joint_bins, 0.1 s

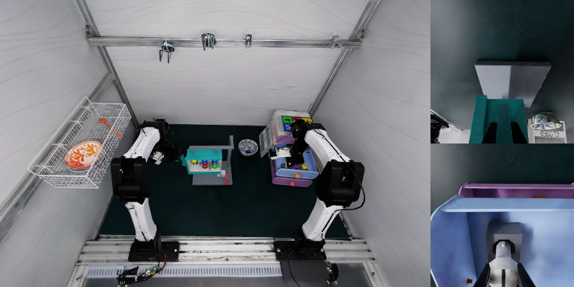R joints -2 108 95 -76 0 -86, 359 -319 140, 3 -1 -100, 99 -11 3, 24. L joints -2 111 97 -77 25 -92, 365 227 144, -2 -42 -91, 100 0 -2, 10. Camera -125 64 865, 64 -2 -76, -1 -100 1

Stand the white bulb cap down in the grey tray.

128 128 125 130 128 128 37 128 128 128 128 128 128 0
